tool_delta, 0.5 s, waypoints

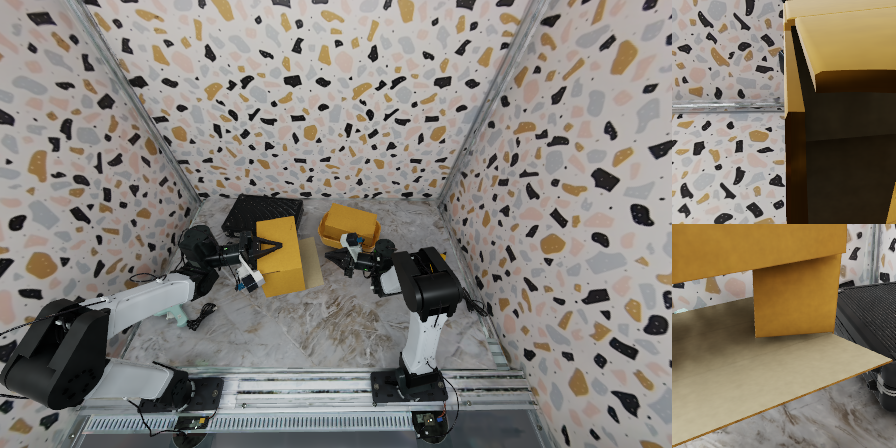R -12 653 411, -98 3 22, 22 9 97, 0. L -153 538 366, 97 1 23, -1 100 -2, 2. Camera 791, 1 77 64, 100 -2 0

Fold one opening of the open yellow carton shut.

R471477531502503493500 L502499501500501500498
